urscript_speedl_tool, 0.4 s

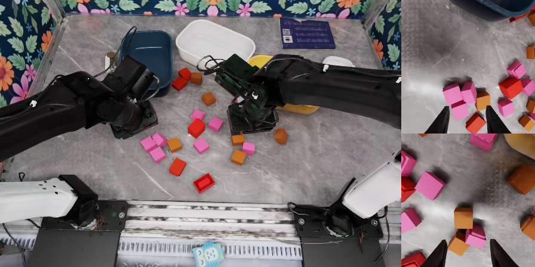R 114 611 347, -4 99 16, 99 1 14, 52. L -144 589 350, 13 93 36, 90 -26 34, 45. Camera 693, 0 88 48, 100 0 0

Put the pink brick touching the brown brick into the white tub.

speedl(in_tool([-0.002, 0.000, 0.004, 0.00, 0.00, 0.00]), a=5) # right
rq_move(116) # right
speedl(in_tool([-0.091, 0.027, -0.010, 0.34, -0.14, -0.13]), a=5) # left
rq_move(134) # left
